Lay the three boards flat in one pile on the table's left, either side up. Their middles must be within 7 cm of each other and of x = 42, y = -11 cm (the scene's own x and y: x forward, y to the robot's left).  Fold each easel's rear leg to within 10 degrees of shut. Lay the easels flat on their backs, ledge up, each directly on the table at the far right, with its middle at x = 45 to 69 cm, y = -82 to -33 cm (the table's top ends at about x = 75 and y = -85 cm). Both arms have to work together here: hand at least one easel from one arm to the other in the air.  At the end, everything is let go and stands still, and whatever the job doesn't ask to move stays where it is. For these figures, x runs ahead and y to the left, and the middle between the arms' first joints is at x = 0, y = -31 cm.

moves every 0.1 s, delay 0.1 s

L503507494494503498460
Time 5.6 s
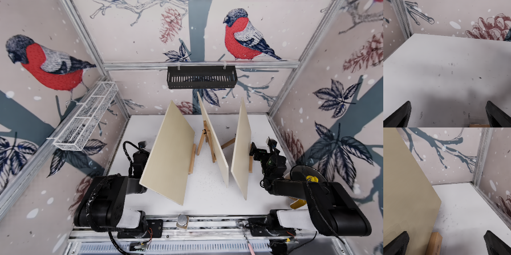C550 R598666359516515598599501483094 L434679361488533594599497513094

L505513488487505496460
L504504485486507494470
L503493484487507493490
L502482487490506492495
L503477488490506492500
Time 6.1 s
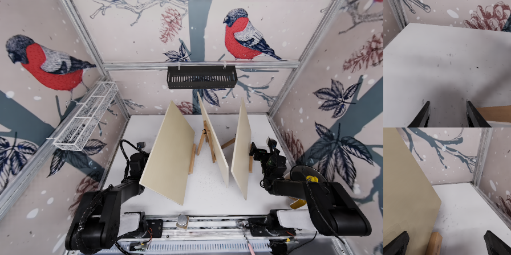C550 R598666359516515598599501483094 L434678357494543590599495509045

L504476487490506491500
L504474486489506490500
L505472485489507490500
L506469484489507490500
L508466482489507490500
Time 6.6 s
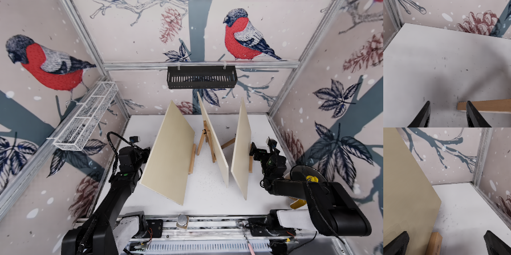C550 R598666359516515598599501483094 L434664354503549587599486504045

L509463480489507490500
L510460478489507489500
L511459477489507489500
L514458475488507489500
L515457473488507489500
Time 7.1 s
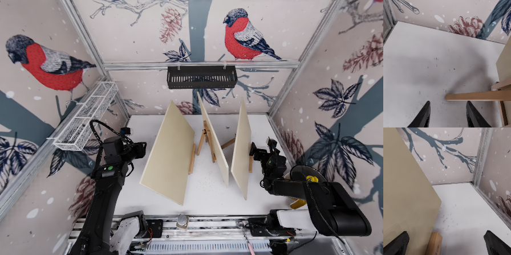C550 R598666359516515598599501483094 L435644349515556581597474500045

L517457471487507489500
L517460470486506488500
L521462470485506488500
L524463469485504488500
L536467469486505489500
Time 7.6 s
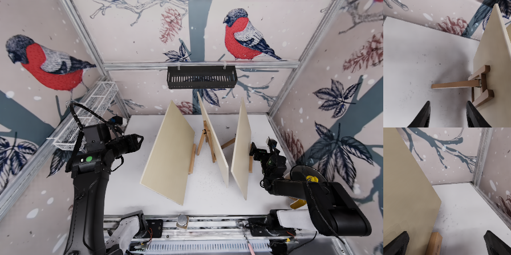C550 R598666359516515598599501483094 L440625342525561575594465498045

L546473470488507490500
L547484475492510493500
L538491483496509496500
L520497491498504498500
L509496495
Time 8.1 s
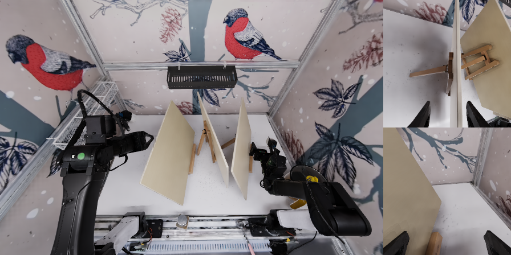C550 R598666359516515598599501483094 L457615334541565564589456488045

L501496498
L500495498
L501495498
L501495497
L501495497
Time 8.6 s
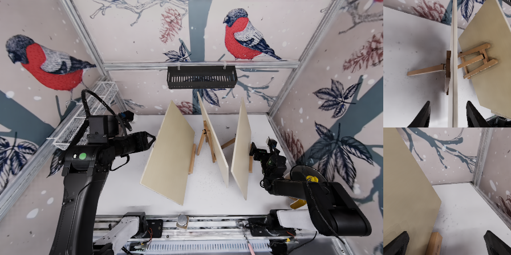C550 R598666359516515598599501483094 L457615334540565565589456490045

L501495498
L500496498
L500498499
hold
hold
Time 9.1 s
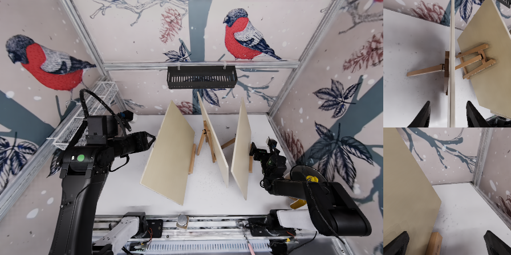C550 R598666359516515598599501483094 L457614333540564565589456489045

hold
L503502512502498500500
L506503523505496500500
L511509529505497500500
L514517532503497500500
L515522527500499501500
L515525521497501501500
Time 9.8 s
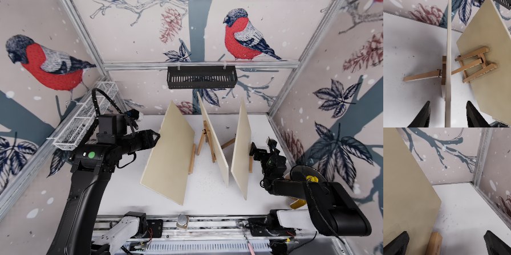C550 R598666359516515598599501483094 L462617339539563567589457488045

L509518515
L504511510
L501506507
L501505506
L501505505
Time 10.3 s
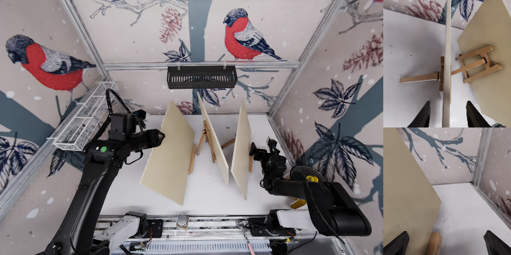C550 R598666359516515598599501483094 L464621342539565565590457489045

L501506505
L501505504
L501504503
L501502502
L500501501
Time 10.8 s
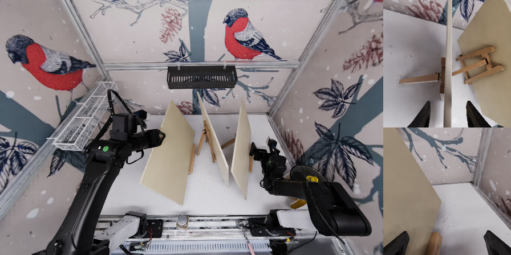C550 R598666359516515598599501483094 L465622343539565565590457489045

hold
hold
hold
L500500500500500500460
L500500500500500500460
L500500500500500500478
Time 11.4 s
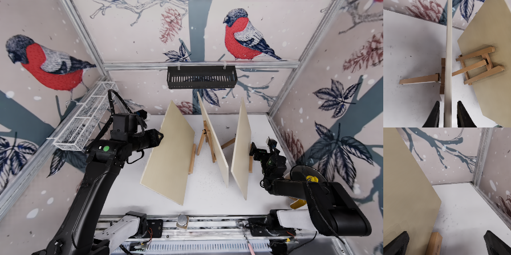C550 R598666359516515598599501483094 L465622343539565565590457489015

L500500500500500500493
L500500500500500500493
L500500500500500500493
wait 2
L501490500501501499493
L502479500503501498493
L502468502505501497493
L502459503509501497493
L502461502510501496493
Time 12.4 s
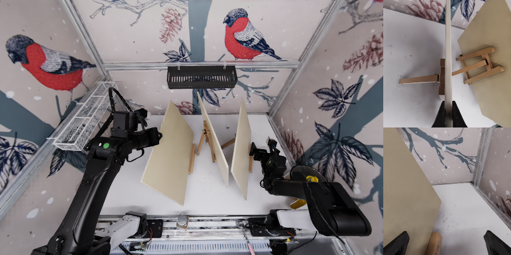C550 R598666359516515598599501483094 L465621344539566564590457490008

L503465502510502496493
L503471501509502497493
L504474501508502497493
L504474501509502497493
L503474502509502496493
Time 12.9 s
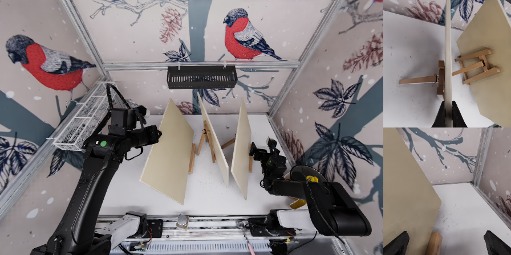C550 R598666359516515598599501483094 L465618344539566564590457489008

L503476502509502497493
L504481501508502497493
L502486501506501498493
L501490501504501499493
L500494500
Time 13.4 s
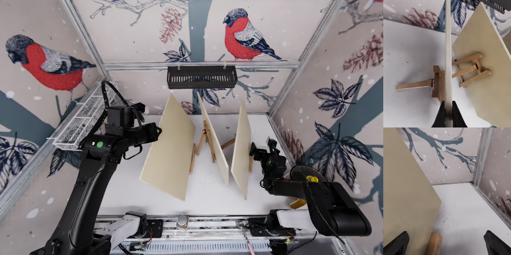C550 R598666359516515598599501483094 L466613344542561567588456485008

L500497501
hold
hold
hold
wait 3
R501506493494502496460 L497491495499496496493
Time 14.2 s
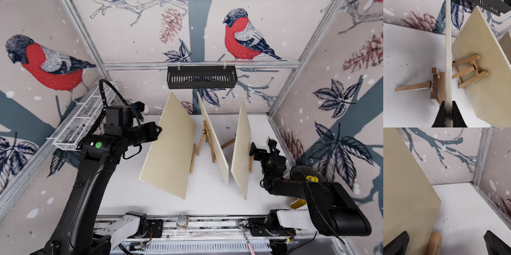C550 R598666359516515598599501483094 L466612344542559568588455484008

R502511485488504491460 L495481489498493491493
R499502477487505486469 L493463484500492484493
R496493471487506483489 L493450480501493478493
R493486468488506480495 L489449480501494471493
R492483467489506478500 L487454482501496466493
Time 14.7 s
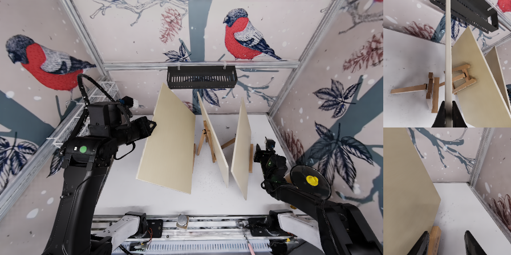C550 R594661353519518596598490482045 L462599342544549575583445488008

R487477469489504475500 L482467487498496464493
R482469470490502472500 L481472493497498463493
R474459471491495470500 L482476499497499464493
R469455471492489467500 L484479503497501464493
R470453472492483466500 L491485507497502464493
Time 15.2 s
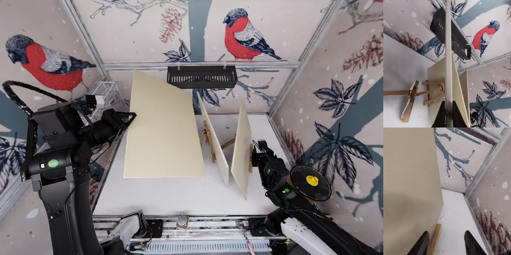C550 R581644342516515598593464490045 L449584339547527584557418495008

R470453473492477466500 L497489510496503465493
R477451474492476466500 L506494514496504467493
R479450474492474467500 L511496517497503469493
R483451473493478468500 L517503519496502471493
R487454473493482469500 L522507520495502473493
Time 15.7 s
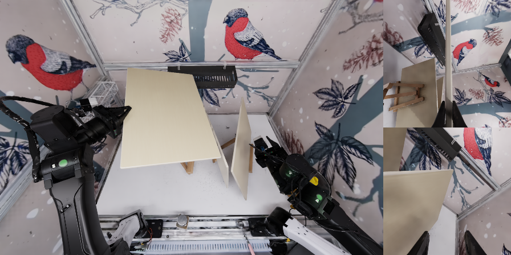C550 R571613331492513599572432515045 L449581343555507583521402495008

R486460473494486471500 L521516518493502479493
R488462474496490472500 L518523516491501485493
R489468474499494476500 L509520513492499490493
R494471475502497480500 L502514510493497494493
R497478477503500483500 L497508508495496495493
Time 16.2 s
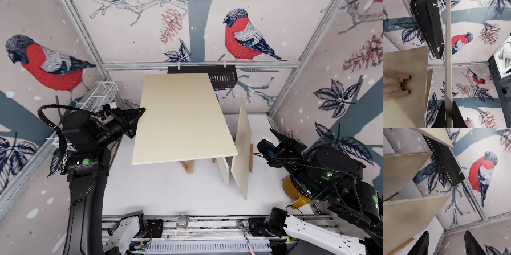C550 R561594321475517595549418528045 L458586346562503578507400499008

R498480479504502485500 L496507507495496496493
R497483480505502486500 L497508507495497496493
R497485481506502487500 L498508507495497496493
R495487479508501489500 L498508506496497497493
R492485477510501491500 L499508505496498498493
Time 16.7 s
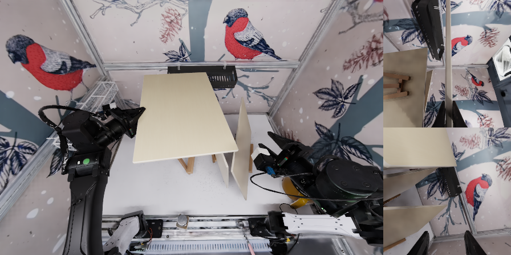C550 R553585310466517593532410528045 L457586347560503580504400500008

R478485471512497493500 L499506504497499499493
R465484466513494494500 L500503502
R458488468512493494500 L500503501
R455490473511494496500 L501503501
R462495483510497496500 L501502500
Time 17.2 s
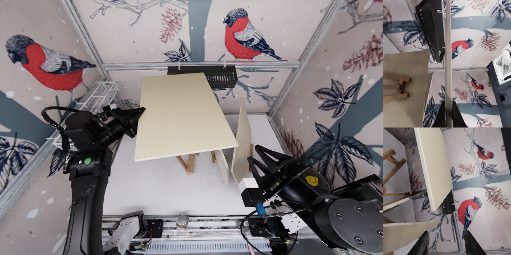C550 R537581296453509588518403519045 L456587348558504581503400502008

R467497488509497498500 L501502500
R474496493508498499500
R476496495508497501500
R475499499508498500500
R474504501509498498500
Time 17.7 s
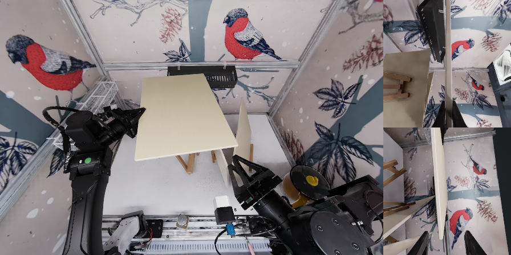C550 R523584291450502587509401507045 L456588348558505581503400504008

R478508503507499497500
R483512503505500496500
R490508502502500498500
R495504501
R498501500
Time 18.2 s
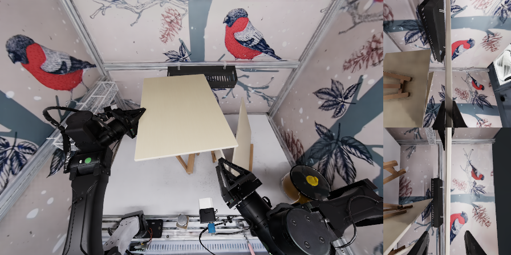C550 R518588293451499587503400501045 L457588348559505581503400504008

hold
hold
hold
hold
hold
hold
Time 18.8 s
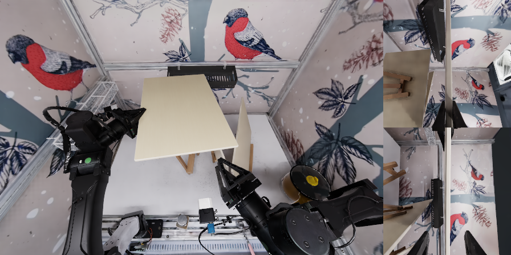C550 R517588293450499587504400501045 L457588348559505581503400504008

hold
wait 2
R489501507499495499500
R478502513498490499500
R474501523497490499500
R473497526496491500500
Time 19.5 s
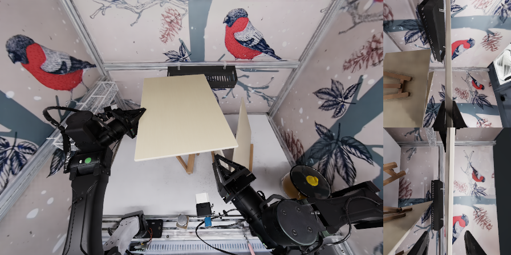C550 R515589297448500586502400501045 L457588348559505581503400504008

R481494529497496502500
R489492531497500502500
R494494519
R496493507498499502500
R497494498499498502500
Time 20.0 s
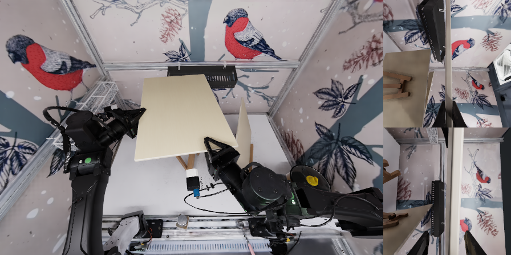C550 R510589310449502586501400503045 L457588348559505581503400504008

R498495497499499502500
R499495497
R499495498
R499495498
R500497499
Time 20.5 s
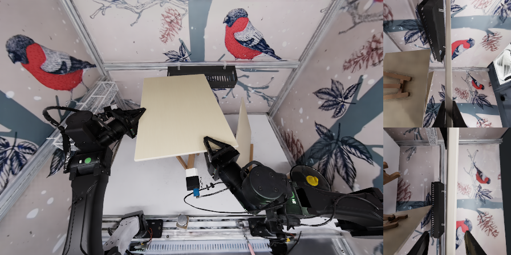C550 R509588310448502586502400504045 L457588348559505581503400504008

hold
hold
hold
R500501500500500500460
R500500500500500500460
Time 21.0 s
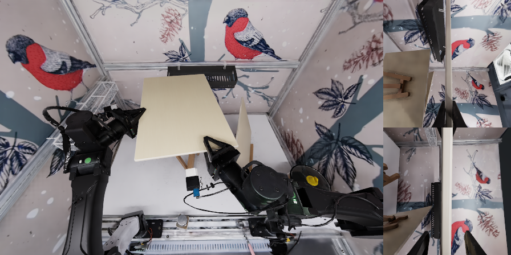C550 R509588309448502585503400504035 L457588348559505581503400504008

R500500500500500500477
R500500500500500500493
R500500500500500500493
R500500500500500500493
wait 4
L500499500501500500537
L500500500501500500537
L500501500500500500525
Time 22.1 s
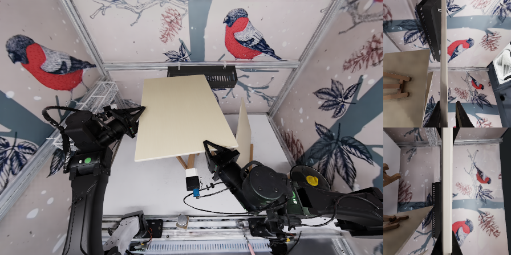C550 R509589309448503585503400505008 L457587348559503581503400502031

R501495500 L500506500
R501495500 L500506500
R501495500 L500506500
R501495500 L500506500
R501495500 L500506500
R517499502501500499493 L500506500
R532502505501499497493 L500506500
R552499507503504495493 L500506501
R565495507505509493493 L497506503
R567493504505514494493 L496506504
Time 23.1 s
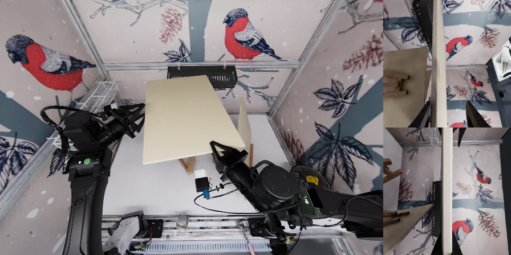C550 R517589309447503585500400504008 L458586347561503579503400501044

R565492502504515496493 L497506504
R552490498502511501493 L494521504502493513500
R541491494500506505493 L492536503507488526500
R524495496500503504493 L496554495509486538500
R512499499500502502493 L500563488509486545500
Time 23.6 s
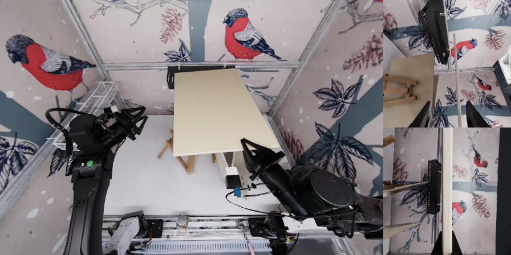C550 R537585308457500590499400500008 L457593347555508583515401499044

R504503501 L502563484509487545500
R501504501 L501561485508487544500
R501502500 L499556488507488540500
R502501500 L497552490507489538500
R502500500 L496547493507489535500
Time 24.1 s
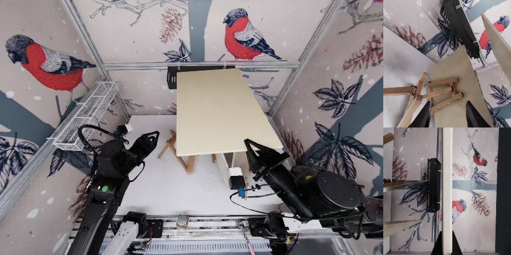C550 R539585308457500590499400500008 L463617339540522589560420492044

R502500501 L497542495508490534500
R502499501 L502536499510492531500
R502499500 L506534503511494529500
R502499500 L512539504505498524500
R502498500 L516539504501502519500
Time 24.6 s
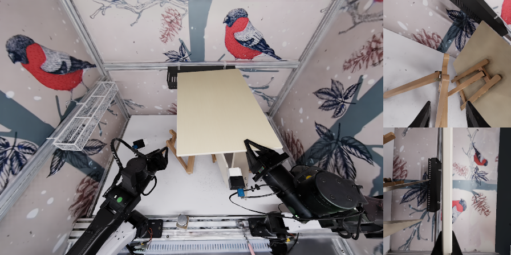C550 R539585308458501591498400500008 L468639334529529591587451488044

R502498500 L510523505500501511500
R501498500 L504509504502500506500
R500498500 L500497503503499503500
L500495502503500502500
L500496501
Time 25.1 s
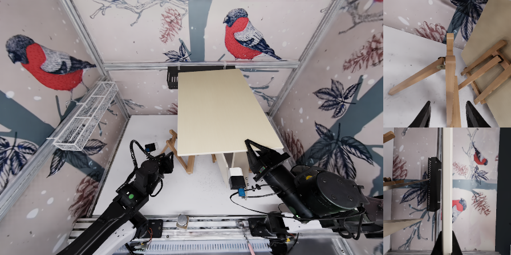C550 R539585308458500591498400500008 L471646335526534590591460489044

L501497501
L500498501
hold
hold
hold
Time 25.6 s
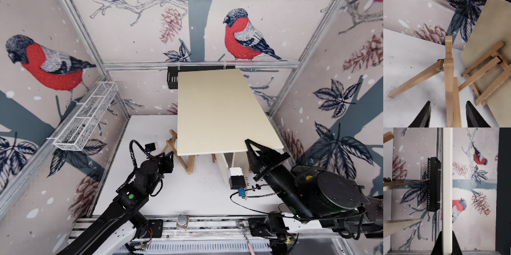C550 R539585308458500591499400500008 L471646336526533591591461488044

hold
L506495508503501497500
L511491516505503495500
L513495523505503495500
L512503527503502496500
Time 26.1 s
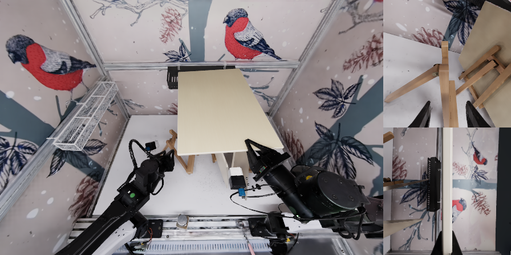C550 R539585308458500591499400500008 L473644339528529592590460485044

L507510524500501498500
L503515520498500500500
L501508511
L500503506
L500499502
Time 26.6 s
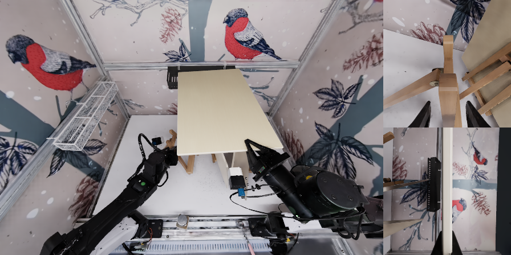C550 R539585308458500591499400500008 L475650346527533591591461487044

hold
hold
hold
L499502500
L499502500
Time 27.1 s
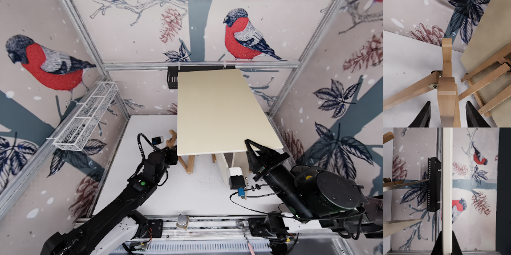C550 R539585308458500591499400500008 L475650346527532591591460487044

L500502500
L500502500
hold
L500502500
hold
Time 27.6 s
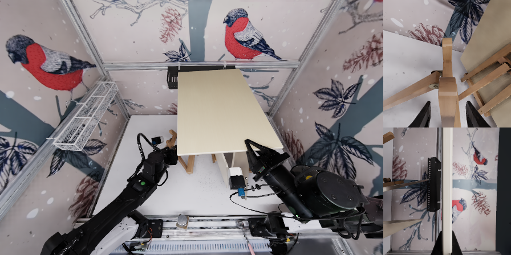C550 R539585308458500591499400500008 L475650346528532591590460487044

L500501500499499500460
L500501500499499500460
L500500500499500500479
L500500499499500500488
L500500500500500500488
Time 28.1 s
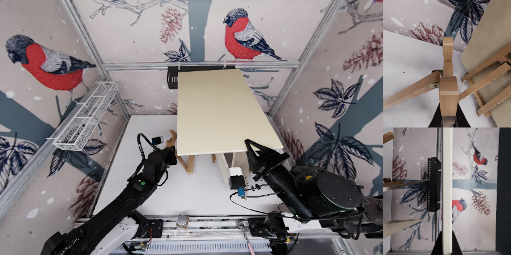C550 R539585308458500591499400500008 L475650347528532591590460487014

L500500500500500500488
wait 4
L499496495495504496490
L498491490491508492490
L490476490490507478490
L484461491492504465490
L477453494495501453490
L476449495498501447490
